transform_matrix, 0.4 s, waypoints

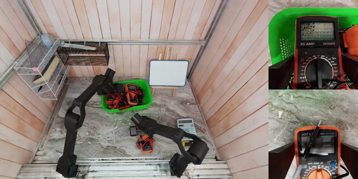R 230 -128 25, 32 2 -95, 9 -100 1, 76. L 490 87 123, 36 -17 -92, 1 -98 18, 84. Camera -116 -59 907, 63 -1 -78, -1 -100 0
right matrix: 0.942 0.086 0.323 0.230 0.086 -0.996 0.015 -0.128 0.323 0.013 -0.946 0.025; gripper: 0.076
left matrix: 0.933 0.008 0.360 0.490 0.073 -0.983 -0.166 0.087 0.353 0.182 -0.918 0.123; gripper: 0.084

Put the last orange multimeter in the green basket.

right matrix: 0.943 0.087 0.323 0.230 0.088 -0.996 0.013 -0.129 0.322 0.016 -0.946 0.025; gripper: 0.036
left matrix: 0.936 0.012 0.351 0.487 0.072 -0.985 -0.159 0.088 0.344 0.174 -0.923 0.128; gripper: 0.086
